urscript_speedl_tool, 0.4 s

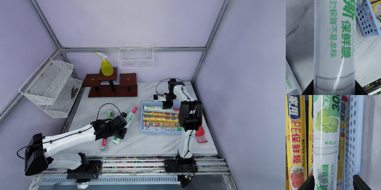R 157 780 529, -31 95 6, 6 -5 100, 55. L -143 757 308, 20 91 37, 91 -4 -41, 47. Camera 884, -1 78 63, 100 1 0

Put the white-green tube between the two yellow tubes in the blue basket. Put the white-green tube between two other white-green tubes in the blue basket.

speedl(in_tool([-0.090, 0.019, -0.101, -0.17, -0.13, 0.25]), a=5) # right
rq_move(100) # right
speedl(in_tool([0.041, 0.037, 0.013, -0.12, -0.01, 0.28]), a=5) # left
rq_move(252) # left
